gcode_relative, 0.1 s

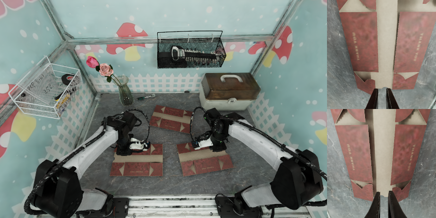R 244 -206 106, 0 0 -100, 99 15 0, 11. L 231 220 100, 2 1 -100, -100 1 -2, 10. Camera -52 41 797, 62 0 -78, -1 -100 0

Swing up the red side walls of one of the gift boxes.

T1 G91 G1 X0.0 Y0.4 Z0.4 A0.0 B0.0 C0.0 S9.9
